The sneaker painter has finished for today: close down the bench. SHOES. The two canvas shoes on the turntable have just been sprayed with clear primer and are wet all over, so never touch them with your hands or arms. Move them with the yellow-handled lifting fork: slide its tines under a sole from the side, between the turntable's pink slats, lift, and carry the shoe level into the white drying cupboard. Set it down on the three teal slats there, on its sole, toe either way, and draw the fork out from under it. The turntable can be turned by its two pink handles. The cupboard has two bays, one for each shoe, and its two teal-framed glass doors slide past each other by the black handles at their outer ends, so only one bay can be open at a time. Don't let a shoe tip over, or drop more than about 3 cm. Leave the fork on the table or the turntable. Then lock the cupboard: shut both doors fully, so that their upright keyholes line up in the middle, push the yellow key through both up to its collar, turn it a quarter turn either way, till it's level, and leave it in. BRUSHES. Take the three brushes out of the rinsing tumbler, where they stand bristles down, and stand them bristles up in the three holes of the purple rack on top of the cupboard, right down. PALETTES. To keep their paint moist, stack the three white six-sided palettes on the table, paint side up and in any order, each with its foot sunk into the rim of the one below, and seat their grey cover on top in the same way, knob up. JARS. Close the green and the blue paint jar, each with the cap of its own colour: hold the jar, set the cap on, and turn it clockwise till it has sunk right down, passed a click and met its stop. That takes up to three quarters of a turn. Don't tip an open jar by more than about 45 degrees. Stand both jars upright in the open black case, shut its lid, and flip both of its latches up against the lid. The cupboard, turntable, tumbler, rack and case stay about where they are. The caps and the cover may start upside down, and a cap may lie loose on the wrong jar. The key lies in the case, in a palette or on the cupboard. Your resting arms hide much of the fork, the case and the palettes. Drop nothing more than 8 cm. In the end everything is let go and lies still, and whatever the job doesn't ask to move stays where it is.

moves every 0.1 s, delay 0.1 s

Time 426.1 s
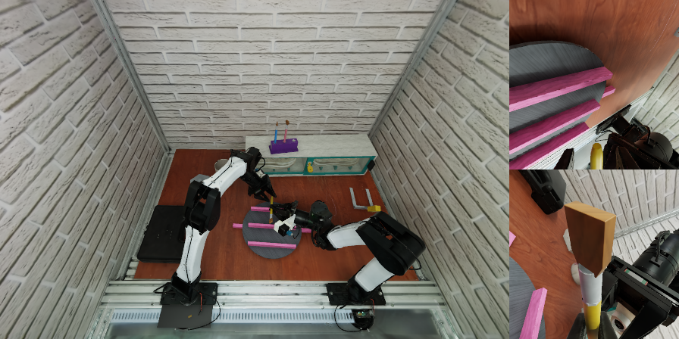C551 R517683351407507537510410543008 L522692361562574473579441518033

R499498496
R499498496
R499498496
R500498497
R500498497 L491491503
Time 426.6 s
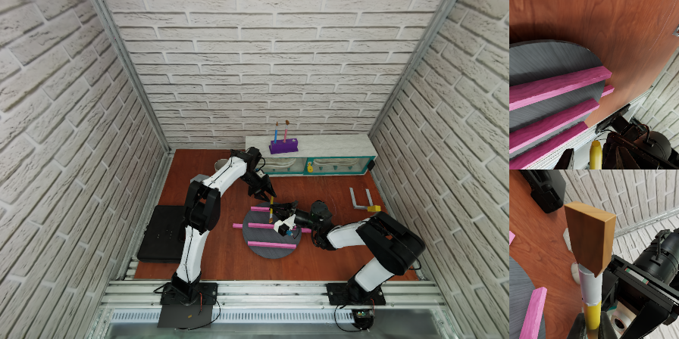C551 R517683351407507537510410543008 L522691360562574473578441518034

R500498498 L483482507
R500498498 L478478507501500501500
L473481506502500503500
R505492510497504503493 L467492495504500507500
R510486521492508507493 L464493489509501511500
